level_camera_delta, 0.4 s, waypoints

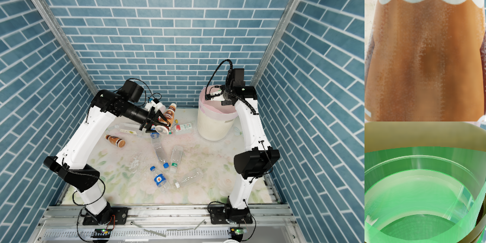R 240 464 577, 9 64 76, -13 -75 65, 59. L -70 442 334, 83 55 -10, 54 -83 -9, 56. Camera 797, 1 77 64, 100 -1 0

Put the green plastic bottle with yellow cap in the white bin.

R501480518512501504481 L509481504502499493480
